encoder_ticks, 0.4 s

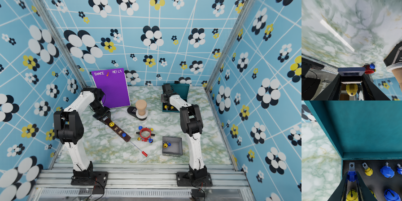R joints 16 132 103 -24 12 15, 571 -180 59, 62 -4 -78, -6 -100 0, 20. L joints -2 113 96 -85 17 -52, 322 247 115, -23 -28 -93, 79 -62 -1, 40. Camera -110 -53 880, 63 1 -78, 1 -100 0
2228,3545,3217,1780,2180,2217,20,2030,3335,3135,1083,2238,1456,40

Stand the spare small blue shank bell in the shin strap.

2229,3543,3213,1779,2188,2224,0,2030,3335,3135,1083,2238,1456,0
